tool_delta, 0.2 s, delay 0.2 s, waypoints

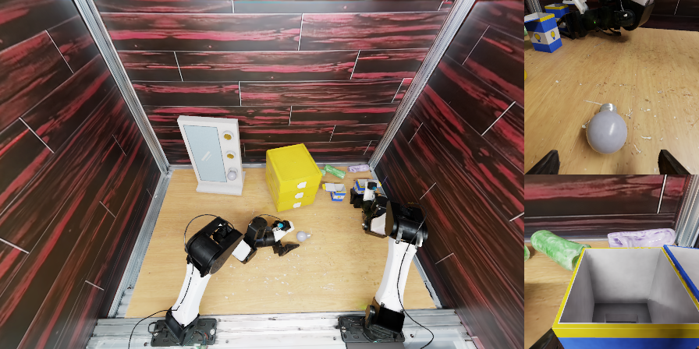R 493 858 645, -3 19 98, 100 2 3, 68. L 133 836 390, 93 28 23, 24 0 -97, 76. Camera 882, 1 75 66, 100 -1 0

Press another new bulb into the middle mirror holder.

R525501464499505499501 L492500535500500500499
